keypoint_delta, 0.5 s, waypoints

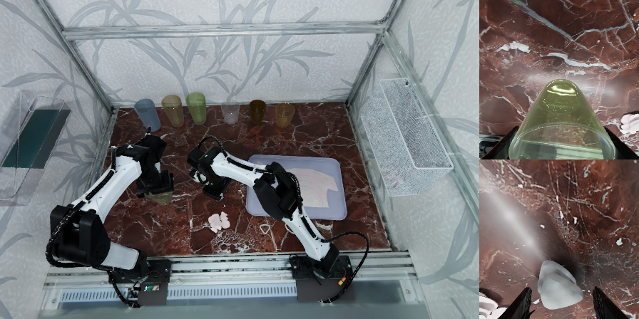R -86 936 408, 2 100 -2, 47 1 88, 58. L -285 841 367, 0 100 -1, 97 0 23, 72. Camera 963, -1 86 51, 100 1 0

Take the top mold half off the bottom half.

R500499499514501534482501473 L500500499479501497518501506
